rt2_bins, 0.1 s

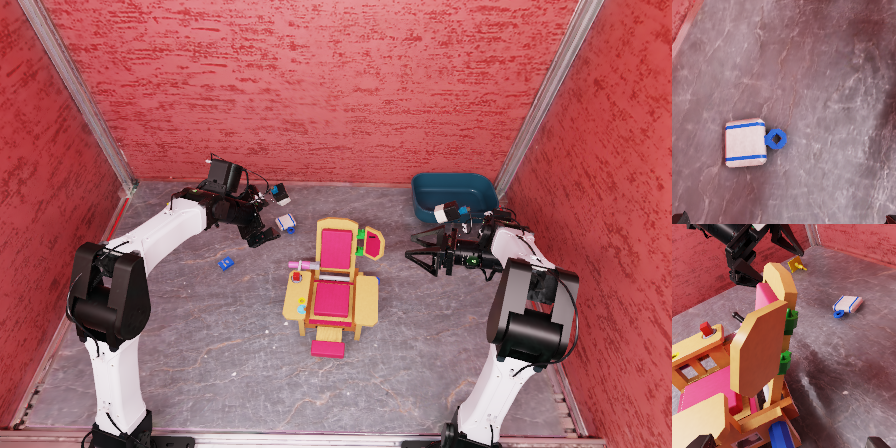R 393 -242 172, 28 94 -20, 88 -33 -34, 65. L 494 98 131, 44 -51 -74, -88 -40 -25, 86. Camera -117 -55 872, 63 -1 -78, 1 -100 2

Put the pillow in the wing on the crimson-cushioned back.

0 128 128 128 128 128 128 64 137 129 121 125 134 131 8
